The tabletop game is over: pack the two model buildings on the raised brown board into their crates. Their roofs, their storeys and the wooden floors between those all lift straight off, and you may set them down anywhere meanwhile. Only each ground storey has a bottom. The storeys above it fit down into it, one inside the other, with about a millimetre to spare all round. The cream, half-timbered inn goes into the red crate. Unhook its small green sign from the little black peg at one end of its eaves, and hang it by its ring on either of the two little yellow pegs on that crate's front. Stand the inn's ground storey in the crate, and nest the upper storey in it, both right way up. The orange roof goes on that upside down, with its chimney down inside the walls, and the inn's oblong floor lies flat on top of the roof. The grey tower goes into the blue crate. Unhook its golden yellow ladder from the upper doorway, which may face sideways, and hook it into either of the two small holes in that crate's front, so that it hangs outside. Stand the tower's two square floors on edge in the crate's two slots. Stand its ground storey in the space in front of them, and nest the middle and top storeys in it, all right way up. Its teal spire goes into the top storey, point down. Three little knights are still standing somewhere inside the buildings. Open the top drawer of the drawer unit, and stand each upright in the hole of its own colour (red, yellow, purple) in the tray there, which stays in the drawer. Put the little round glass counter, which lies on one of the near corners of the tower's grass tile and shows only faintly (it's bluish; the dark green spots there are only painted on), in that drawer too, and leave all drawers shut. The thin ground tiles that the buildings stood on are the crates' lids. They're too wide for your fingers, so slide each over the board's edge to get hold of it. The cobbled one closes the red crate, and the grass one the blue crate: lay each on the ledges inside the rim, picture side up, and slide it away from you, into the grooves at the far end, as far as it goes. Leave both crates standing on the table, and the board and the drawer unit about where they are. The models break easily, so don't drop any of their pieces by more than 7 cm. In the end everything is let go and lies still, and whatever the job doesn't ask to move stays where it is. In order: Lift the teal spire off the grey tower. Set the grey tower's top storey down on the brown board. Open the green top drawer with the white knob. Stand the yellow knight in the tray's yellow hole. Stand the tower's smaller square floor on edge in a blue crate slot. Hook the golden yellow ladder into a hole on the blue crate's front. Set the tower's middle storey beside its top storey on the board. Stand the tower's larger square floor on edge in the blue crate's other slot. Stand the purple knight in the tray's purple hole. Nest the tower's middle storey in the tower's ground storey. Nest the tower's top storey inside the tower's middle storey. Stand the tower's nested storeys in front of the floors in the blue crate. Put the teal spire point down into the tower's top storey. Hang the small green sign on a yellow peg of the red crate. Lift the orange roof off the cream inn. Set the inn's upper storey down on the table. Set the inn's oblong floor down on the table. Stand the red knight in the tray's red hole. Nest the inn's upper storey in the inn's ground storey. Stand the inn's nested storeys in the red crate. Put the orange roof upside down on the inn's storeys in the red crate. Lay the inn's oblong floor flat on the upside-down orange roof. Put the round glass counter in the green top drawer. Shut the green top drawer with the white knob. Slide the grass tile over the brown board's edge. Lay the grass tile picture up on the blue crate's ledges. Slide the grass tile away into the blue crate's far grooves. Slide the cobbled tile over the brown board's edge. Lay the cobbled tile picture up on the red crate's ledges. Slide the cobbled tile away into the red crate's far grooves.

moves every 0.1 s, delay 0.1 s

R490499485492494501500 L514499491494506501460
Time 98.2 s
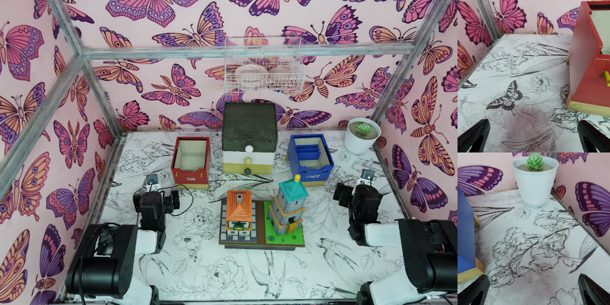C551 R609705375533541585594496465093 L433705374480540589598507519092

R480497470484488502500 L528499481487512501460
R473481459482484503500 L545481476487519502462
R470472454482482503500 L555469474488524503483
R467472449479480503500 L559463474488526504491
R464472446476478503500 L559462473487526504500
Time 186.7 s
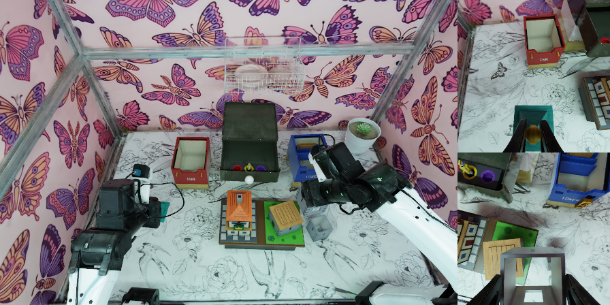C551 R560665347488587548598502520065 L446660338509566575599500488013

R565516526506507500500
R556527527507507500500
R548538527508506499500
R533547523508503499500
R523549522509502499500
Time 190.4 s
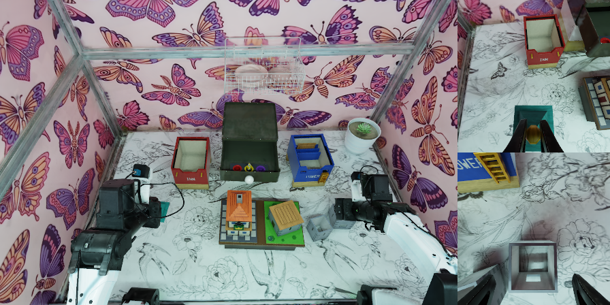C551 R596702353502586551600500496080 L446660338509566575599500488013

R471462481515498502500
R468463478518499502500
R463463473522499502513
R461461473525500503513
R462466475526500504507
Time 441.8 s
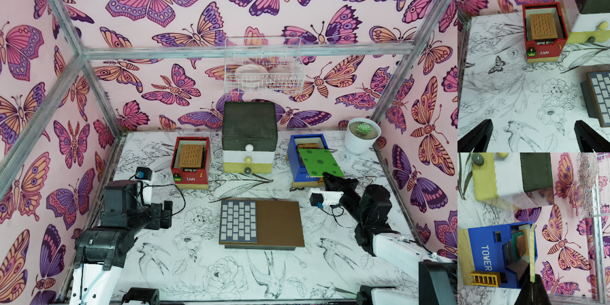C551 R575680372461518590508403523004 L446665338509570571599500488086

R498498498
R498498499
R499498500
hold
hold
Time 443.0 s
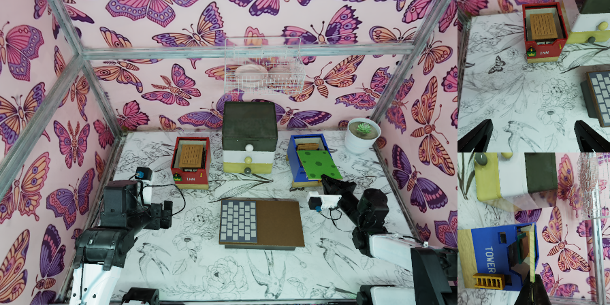C551 R574684372460516590507402520004 L446665338509570571599500488086

R510502506502504498498
R510504506502504497498
R508506505503503495498
R505507505503502493498
R504507505505502493498
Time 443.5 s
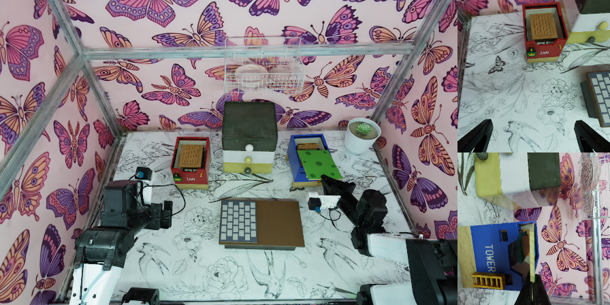C551 R575686373461514591505402517004 L446665338509570571599500488086

R504507506506502493498
R503506508506502496498
R503504509506502498498
R502503509506502499498
R502503510506502499498
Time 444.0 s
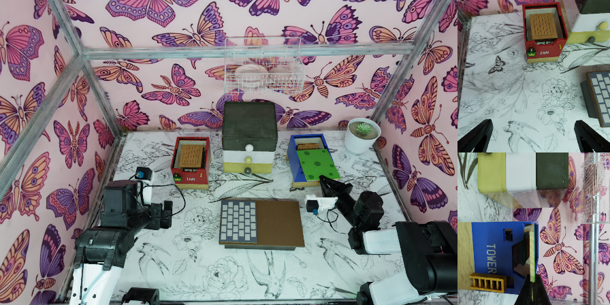C551 R575689375460512591499401512004 L446665338509570571599500488086

R502504512505502500498
R502503515505503500498
R502505515503503500498
R502508515
R502506511
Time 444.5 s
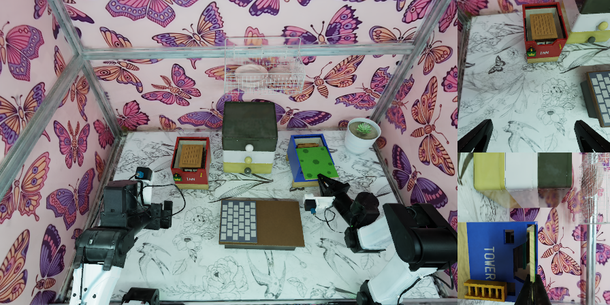C551 R575691378460507591499400507004 L446665338509570571599500488086

R503505508
R503505506498503500498
R503505505498502500498
R503505505498502500498
R503505505498502500498
R503505505498502500498
R503504504498502500498
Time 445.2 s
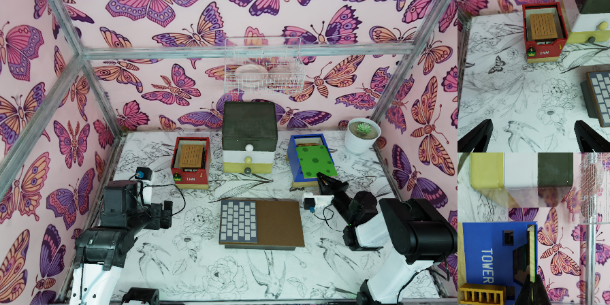C551 R575692380460506591499400506004 L446665338509570571599500488086

R503504502498502500498
R503504501498502500498
R503504501
R502504501
R502504501498502500524
R502504500498502500524
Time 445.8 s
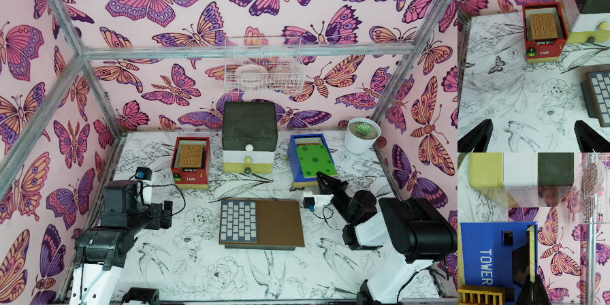C551 R575692381461506592499400506006 L446665338509570571599500488086

R501503499499500500517
R497499498
R495497497501497500500
R494496497502497500500
R501500487499498502500
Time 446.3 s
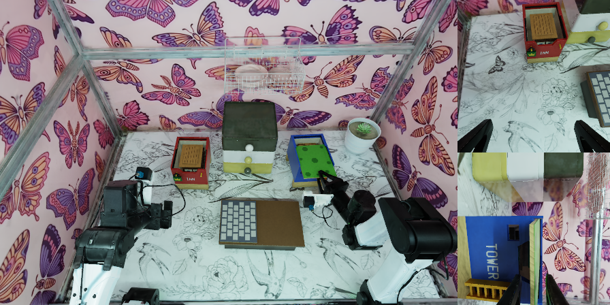C551 R576694381464509593499400509026 L446665338509570571599500488086

R507504477496498503500
R508508474486502514500
R507506478478506523500
R503505485471511533500
R502509489465515538500
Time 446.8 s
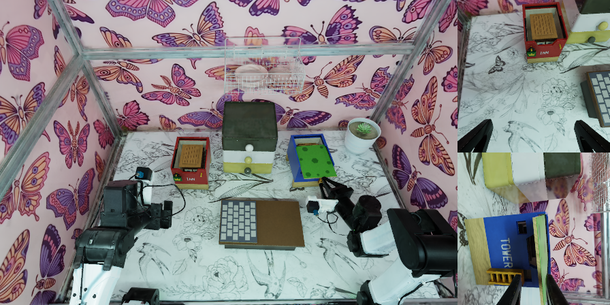C551 R578694375464515592511403520026 L446665338509570571599500488086

R502514490460519539500
R500515492458520539500
R501515491457523537474
R502517488455525535474
R502518485454528532491
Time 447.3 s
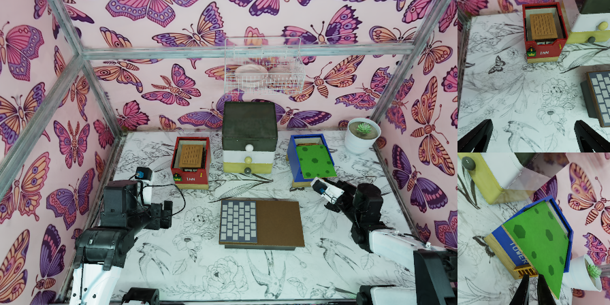C551 R578692374472537589556431546005 L446665338509570571599500488086

R502516483453530529500
R503514481454532525500
R503512479454534522500
R504515476453536517500
R504516474452538513500
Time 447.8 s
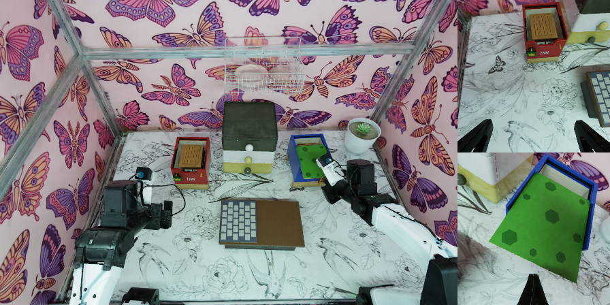C551 R577691373482569570588478543000 L446665338509570571599500488086

R504512475456536508500
R504508476461534504500
R501505483471525501500
R499501491481517500500
R500501491488510499500
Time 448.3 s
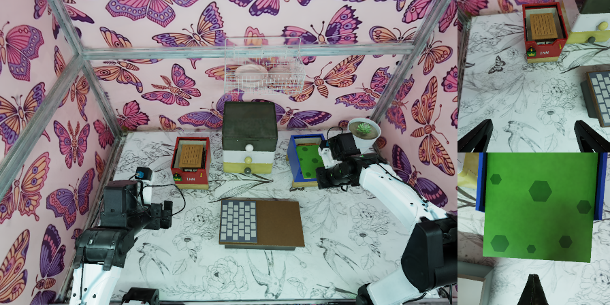C551 R576691373494592540599501513000 L446665338509570571599500488086

R501500491493506499500
R501500491495504499500
R500499494497502499500
R499498496
R499498497
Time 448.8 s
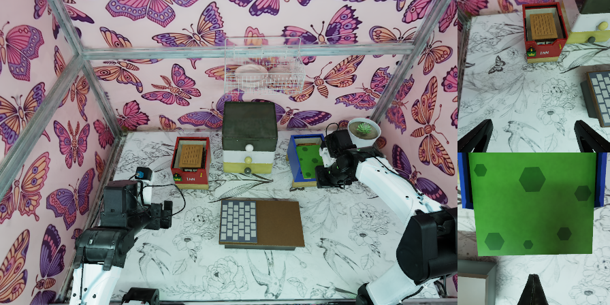C551 R576692371497594533600501506000 L446665338509570571599500488086

R499498498
hold
hold
hold
hold
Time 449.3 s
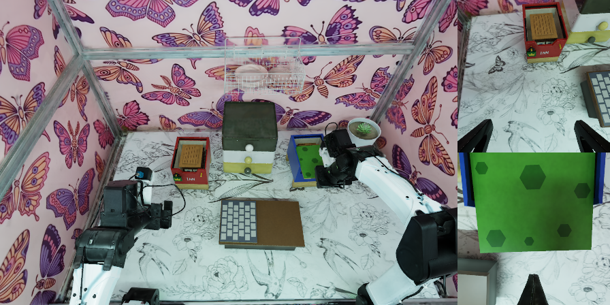C551 R576691370498595532600501505000 L446665338509570571599500488086

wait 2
R500506506501500500500
R501512512502500501500
R501516514
R502518513501500500500
R501514513
R502511515
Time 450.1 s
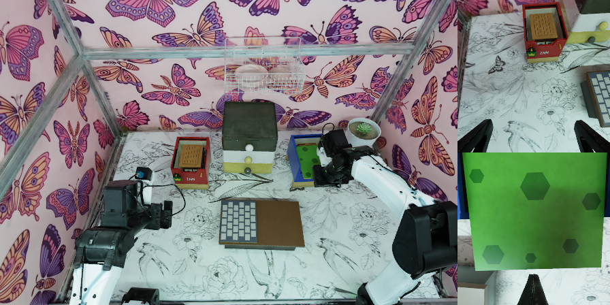C551 R575695374498595532600501505000 L446665338509570571599500488086

R502506521500499500500
R501499527
R502497528
R503498523
R504500518
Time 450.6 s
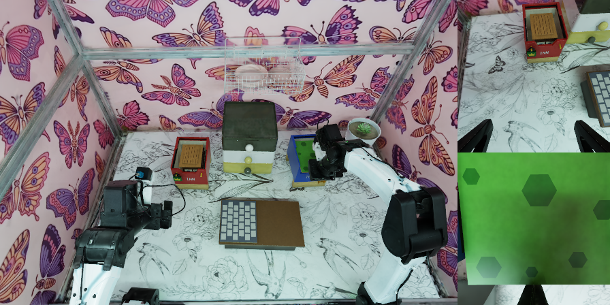C551 R574697382498595532600500506000 L446665338509570571599500488086

R504501515
R504501512
R504501511
R504501508
R504500508
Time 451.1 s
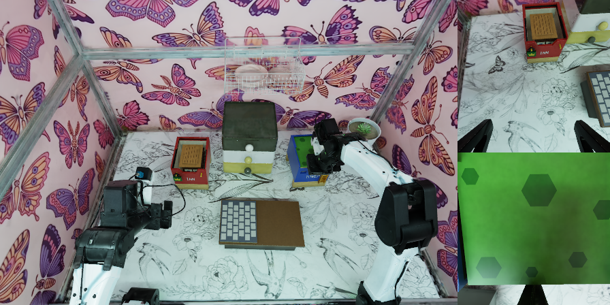C551 R574697387498595531600500506000 L446665338509570571599500488086

R504500508
R504500508
R504500508
R504501508
R504500508
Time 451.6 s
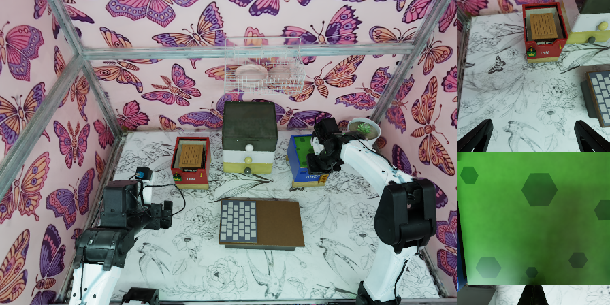C551 R574697387498595530600500506000 L446665338509570571599500488086

R503500508503501500500
R502499508503501500500
R502499507503501500500
R501499507503501500500
R501489497504500500500 L511507506495495499460
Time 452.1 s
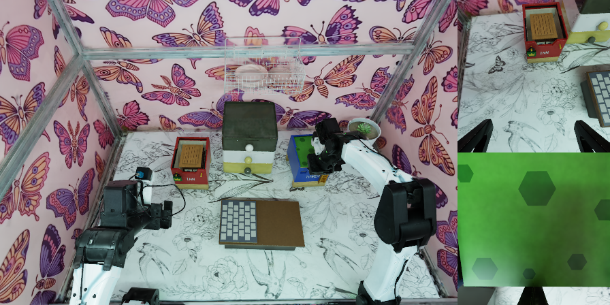C551 R575698387497596529600501507000 L446665338509570571599500488086

R500480487504500500500 L522514512490490499460
R505468471510499500540 L544524520483491499477
R510456455515497501540 L553528525479489499500
R514448433518496501540 L557530525477489501500
R515445425519494502521 L558531523476490501500
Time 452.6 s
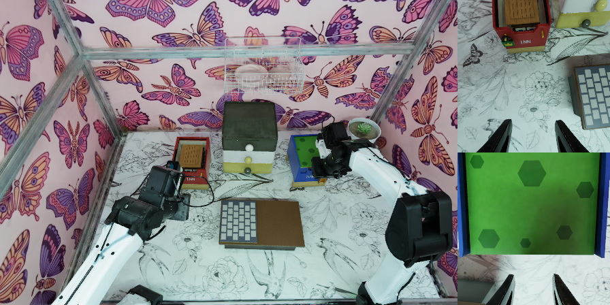C551 R577691380496592539600501507043 L463674344509584554599498487045

R514453419518493502514 L556529520476491502500
R513461417516493502500 L556528518476492503500
R510470423513493502500 L554528515476493503500
R507477428511493502500 L551528511476494503500
R505488444506494502500 L543526509479495503500
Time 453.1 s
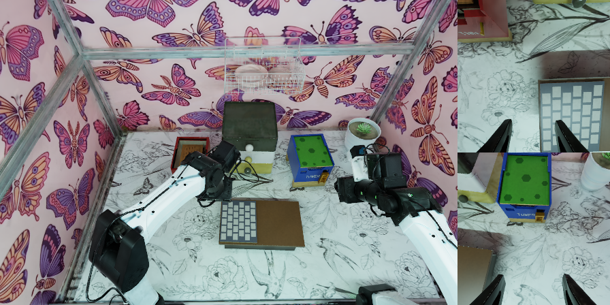C551 R585668353493574567599499512060 L490687357503596528600499493045

R503497456502496501500 L538523508482496502500
R499507471497496501500 L526524505487498502500
R495514479494496501500 L518526503490498502500
R494518483493497502500 L506525497492499503500
R494517484493497502500 L501522495493499504500
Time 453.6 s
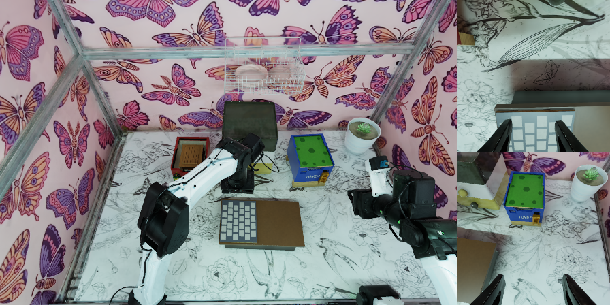C551 R588661344492566575599498513060 L505696365503599515600497496045

R494516485493497502500 L499514494495500503500
R494515486494497502500 L498509493496499503500
R496513488494498501500 L498507493496499502500
R497508491496499501500 L498507493496500502500
R498502495 L498508493496500503500
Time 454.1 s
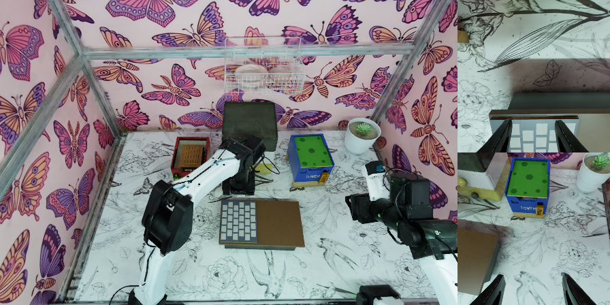C551 R587665341490570570599500515060 L505699365502599512600498496045

R499499498 L498507493496500503500
L497507494496500503500
L498505495497500502500
L498502496
L498499498
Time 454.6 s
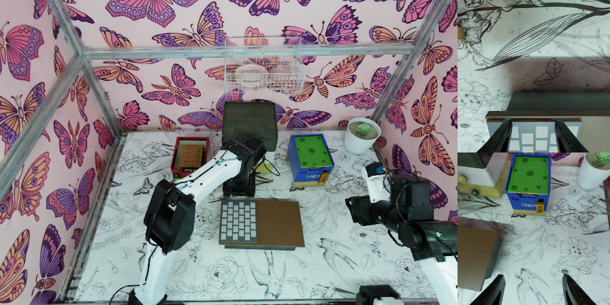C551 R587666340490571570599500515060 L505701364501599510600500496045

L499499499
hold
hold
hold
hold
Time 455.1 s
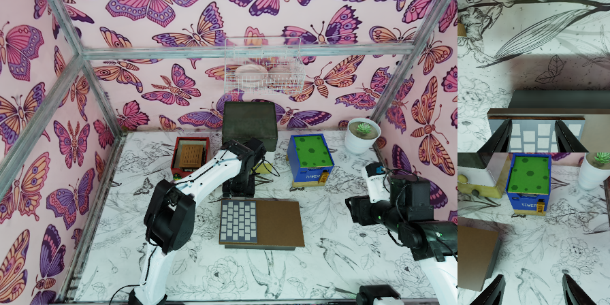C551 R586666340489571570599500515060 L504701363500600509600500496045

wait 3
L499502504502499500500
L498504507502498499500
L497506507
L495508506
L496508504
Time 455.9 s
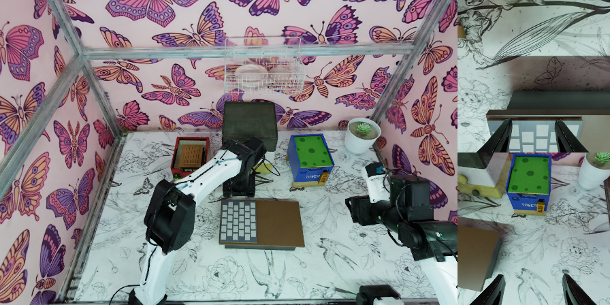C551 R586666340489571570599500515060 L505701364501600510600500496045

L495507503
L496505503
L495505503
L495505502
L495505502
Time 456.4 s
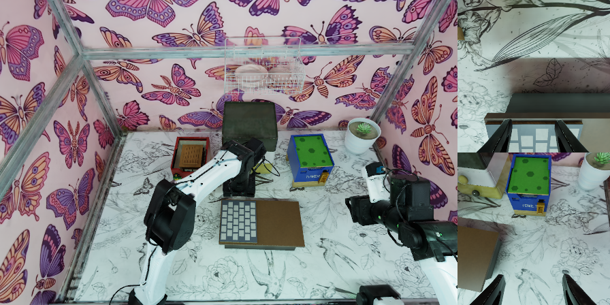C551 R586666340489571570599500515060 L505702364501599510600499497045

L496503502
L498501502
hold
hold
hold
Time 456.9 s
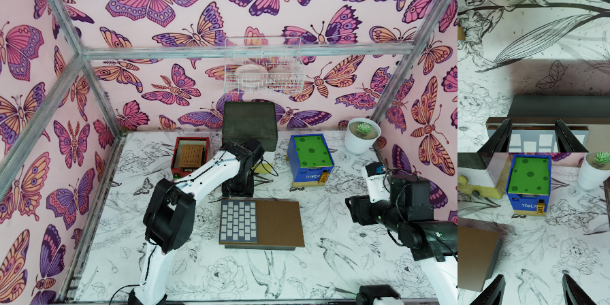C551 R586666340489571570599500515060 L504703365501599510600499498045

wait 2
L500499498
L502501496
L502502491
L502502487
L502500484
L502500480
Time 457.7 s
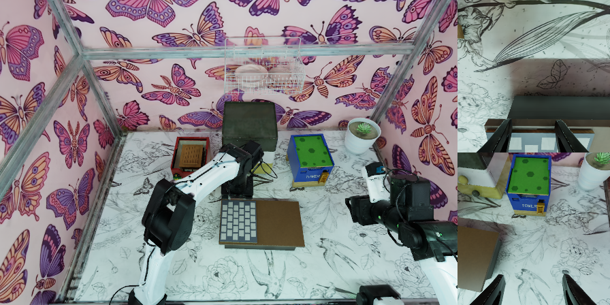C551 R586666340489571570599500515060 L503704364501599511600499498045

L502500475
L501499474
L501498477
L501498479
L501499480
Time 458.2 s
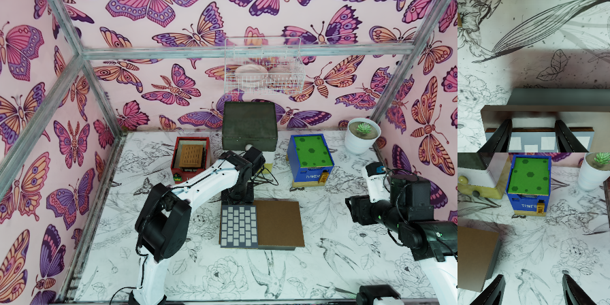C551 R586665340489571570599500515060 L504704359501599513600499498044

L500499479
L501500481
L501499481
L501499481
L500499481497501500500
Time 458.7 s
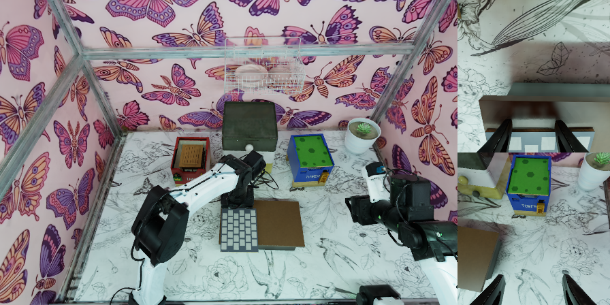C551 R586665340489571570599500515060 L503704356501599514600499498044

L501499484497501500500
L501501487497500500500
L501500488497500500500
L501500488497500500500
L500500500500500500500
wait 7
L498490504501502502487
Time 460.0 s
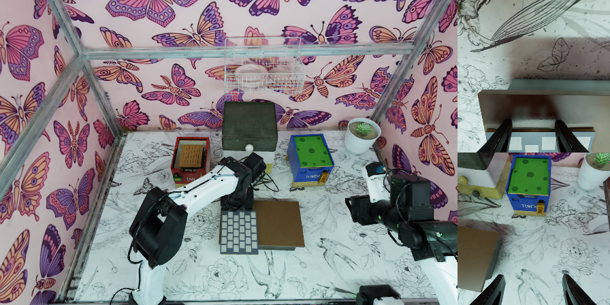C551 R586665340489571570599500515060 L503704355501599514600499498044

L496480509502503503487
L495467504511511505493
L495459497519518507500
L490457482527526511500
L491451473533532512500
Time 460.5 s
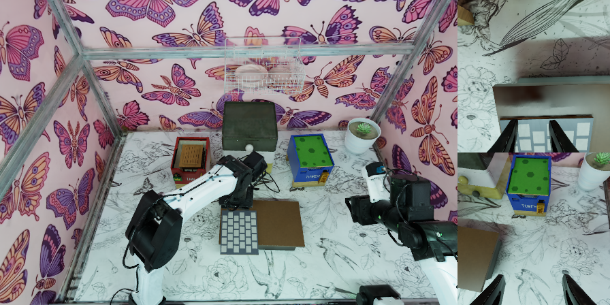C551 R586665340489571570599500515060 L501698353497598521599505488032

L492454473537534513500
L494459477538534514500
L496467480539533516500
L499471480539532516500
L501476481540530517500
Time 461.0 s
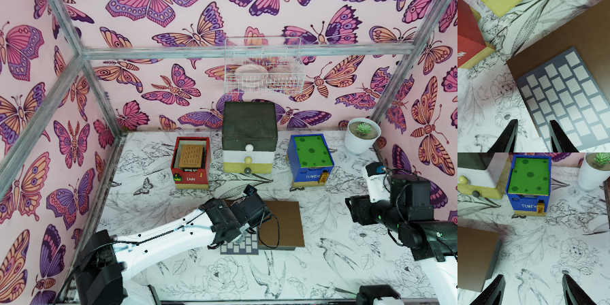C551 R586665340489571570599500515060 L497688335500583556581533451032

L503478481540528516500
L506485481540526517500
L509491481539524518500
L512499481538522521500
L514505481536519522500
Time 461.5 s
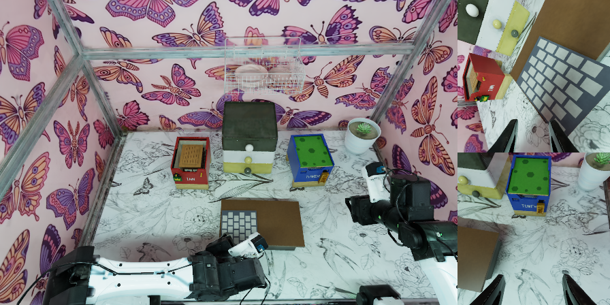C551 R586665340489571570599500515060 L497691321513556582541572444032

L515511485532515523500
L516517487528512524500
L514513492522508519500
L512510494516505513500
L508499498511502505500
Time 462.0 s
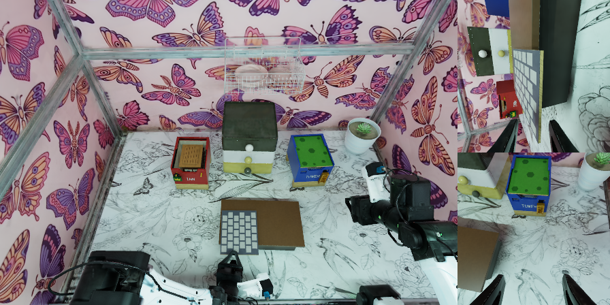C551 R586665340489571570599500515060 L501702314517536592498593464032

L506493500508501500500
L505489501506500497500
L504490501505500497500
L504491501504500497500
L503491501504500498500
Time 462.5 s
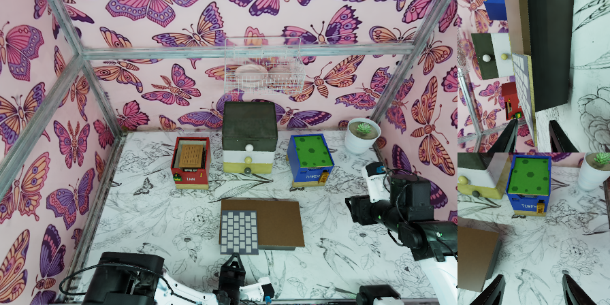C551 R586665340489571570599500515060 L502703313517532593493595469032

L503493500503500498500
L502495500
L501496500
L501497500
hold
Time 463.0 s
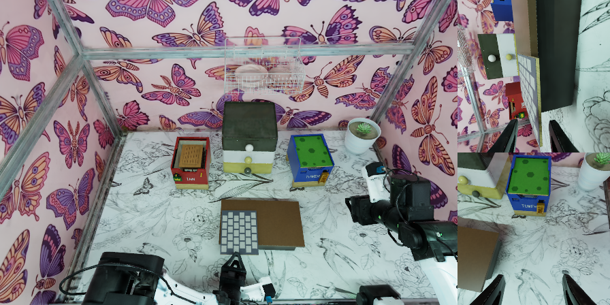C551 R586665340489571570599500515060 L502702313518529594494596472032

hold
hold
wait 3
L505502504500500499500
L509504509500500498500
L508506512
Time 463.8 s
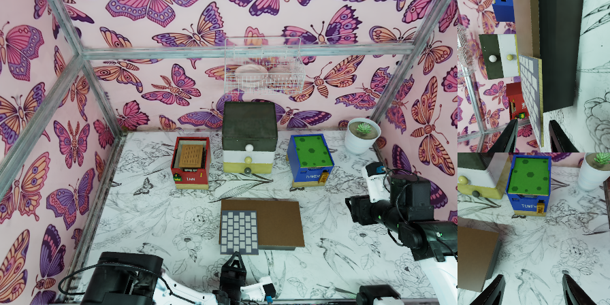C551 R586665340489571570599500515060 L503701314519528594495596472032

L504510514
L503511513500500501500
L504511512
L502512511499500501500
L499513510498500502500
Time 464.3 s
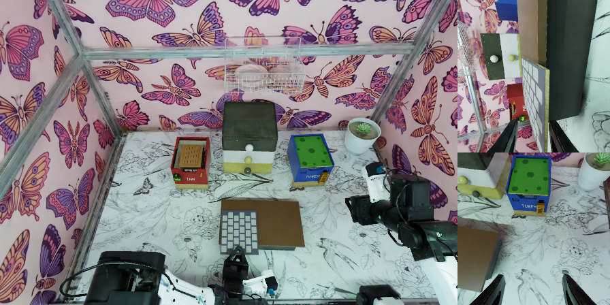C551 R586665340489571570599500515060 L504702318517526595497597475032

L499512507
L500510504498501502500
L501510502497501501500
L501510501497501501500
L500511501497501501500
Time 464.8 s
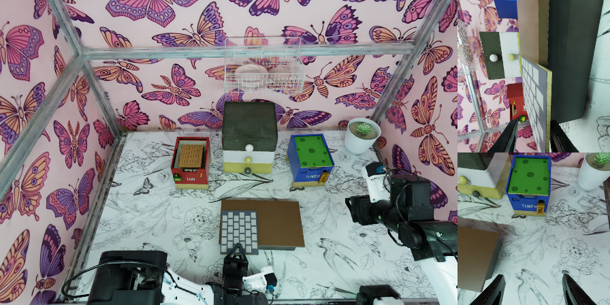C551 R586665340489571570599500515060 L504702320517525595497597475032

L500511501497501501500
L500509501
L500505500
L500502500
hold
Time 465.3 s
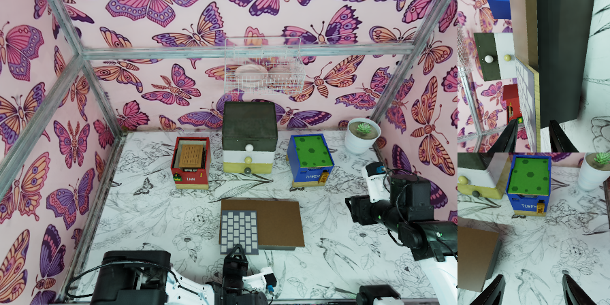C551 R586665340489571570599500515060 L504705320517528595496596473032

hold
hold
hold
hold
L500498500501500501476
L499497501501500501476
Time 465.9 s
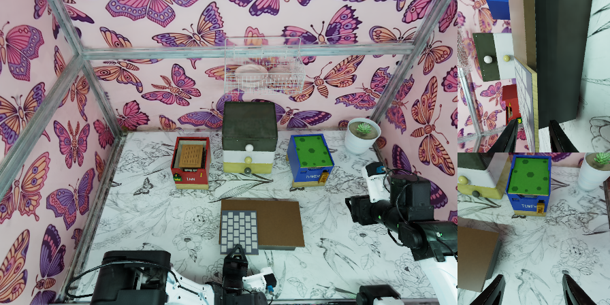C551 R586665340489571570599500515060 L504705320517528594496596472026

L500491501503500501479
L500485502504500501490
L499484501505501502492
L498487501504502505494
L498486500501503506500
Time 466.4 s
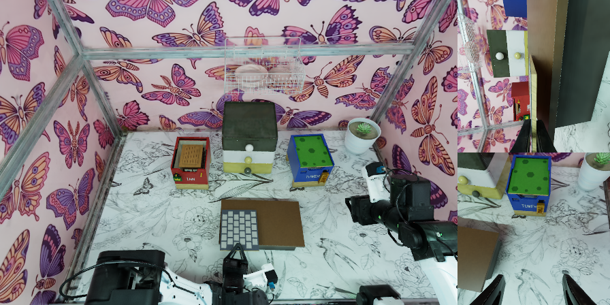C551 R586665340489571570599500515060 L504699321516521597499598479004

L499481499500503506500
L499474501497504502500
L499468504495504496497
L497462511493505488497
L494460516491506483497
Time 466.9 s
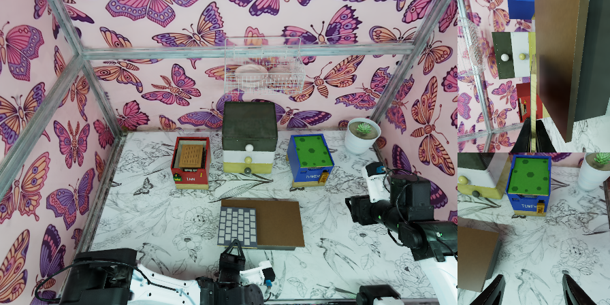C551 R586665340489571570599500515060 L502692322519523595498597477004

L486458523493508481497
L480461527495510482497
L475465531500510486497
L477464532504510489497
L478466533508510494497
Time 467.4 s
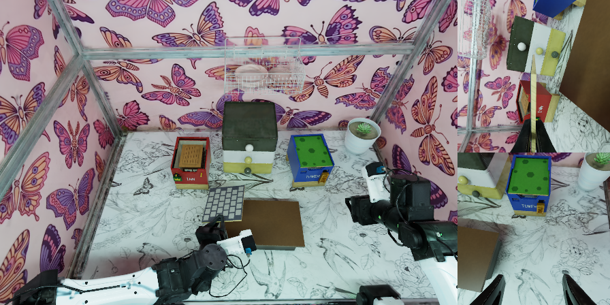C551 R586665340489571570599500515060 L490676335525524594522593471004

L478467534511510498497
L477472535512510504497
L477475536512510508497
L478480535510509510497
L479483534509509511497
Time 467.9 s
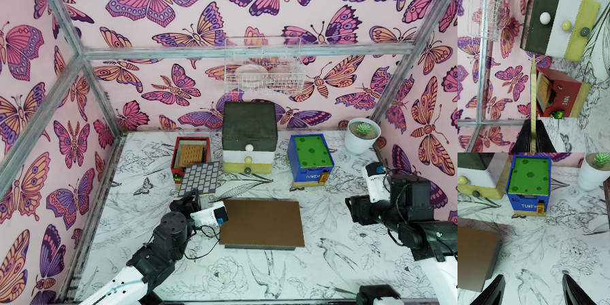C551 R586665340489571570599500515060 L471671353520518596520595478004

L486485528508508508497
L491480524509507505497
L500476520511507501497
L503476521513506499497
L505481521512504498497
